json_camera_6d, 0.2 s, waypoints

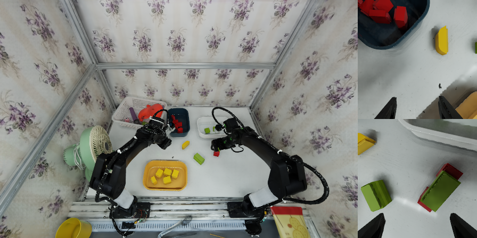R 239 168 888, -28 42 86, 92 -13 36, 82. L -76 136 889, 34 28 90, 72 54 -44, 50. Camera 889, 1 -64 -77
{"right": {"position": [0.239, 0.168, 0.888], "rotation": [-0.267, -0.898, 0.351, 0.922, -0.131, 0.365], "gripper": 0.082}, "left": {"position": [-0.076, 0.136, 0.889], "rotation": [0.610, -0.792, 0.019, 0.717, 0.541, -0.439], "gripper": 0.050}}

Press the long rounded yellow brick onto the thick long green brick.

{"right": {"position": [0.192, 0.156, 0.895], "rotation": [-0.335, -0.927, 0.170, 0.869, -0.234, 0.437], "gripper": 0.085}, "left": {"position": [-0.080, 0.138, 0.880], "rotation": [0.617, -0.787, 0.015, 0.709, 0.547, -0.445], "gripper": 0.050}}
